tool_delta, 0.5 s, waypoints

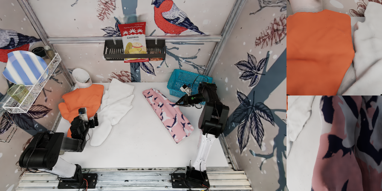R 231 750 549, -77 62 15, 63 72 28, 9. L -370 793 486, -7 30 95, 100 2 7, 90. Camera 879, 0 77 64, 100 1 0

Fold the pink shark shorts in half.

R490526508503498502491 L500500500
